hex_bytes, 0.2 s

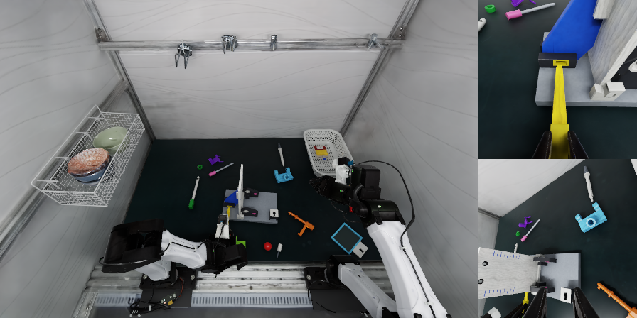R 274 606 394, -42 57 71, 79 62 -3, 23. L -61 817 309, 10 50 86, 99 -2 -10, 16. Camera 862, -1 76 65, 100 1 0

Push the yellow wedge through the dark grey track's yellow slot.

800800800800800800C258157FA81C800800800FFF
